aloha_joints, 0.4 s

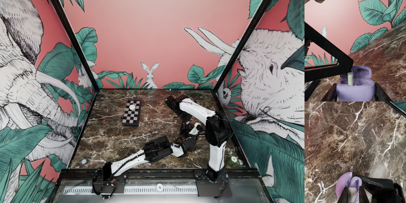R joints 32 114 95 -80 34 89, 343 -198 131, 18 -55 -82, -83 -53 17, 14. L joints -72 158 103 70 -73 48, 324 -196 88, 100 1 6, 5 -83 -56, 49. Camera -121 62 880, 63 -1 -77, -1 -100 1
[-1.252, 2.758, 1.797, 1.216, -1.273, 0.838, 0.53, 0.554, 1.997, 1.652, -1.388, 0.588, 1.558, 0.15]

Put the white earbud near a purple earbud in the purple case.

[-1.252, 2.758, 1.797, 1.216, -1.275, 0.838, 0.08, 0.574, 2.006, 1.612, -1.356, 0.578, 1.609, 0.11]
